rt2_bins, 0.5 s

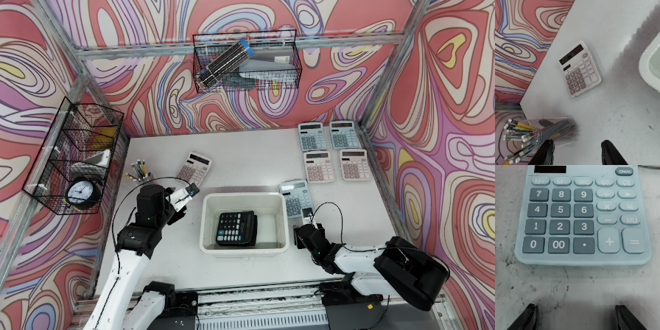R 235 -189 14, 76 8 -65, 11 -99 1, 55. L 289 245 236, 79 -14 -60, -57 -53 -63, 35. Camera -128 24 997, 56 -2 -83, -6 -100 -2

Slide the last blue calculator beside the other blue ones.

0 129 128 124 127 128 128 105 128 128 128 128 128 128 159
